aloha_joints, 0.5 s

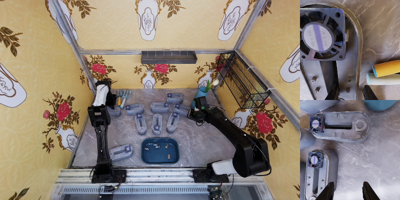R joints 13 81 60 -39 1 34, 340 -230 142, 49 9 -86, -30 -92 -26, 41. L joints 7 147 144 -87 4 -76, 488 356 77, 2 -6 -100, 99 -13 3, 35. Camera -135 48 886, 64 1 -76, 0 -100 -1
[0.122, 2.564, 2.510, -1.510, 0.062, -1.318, 0.38, 0.226, 1.412, 1.040, -0.678, 0.022, 0.591, 0.45]

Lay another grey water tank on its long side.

[0.128, 2.122, 2.050, -1.411, 0.032, -0.866, 0.38, 0.527, 1.897, 1.585, -1.167, 0.128, 0.912, 0.45]
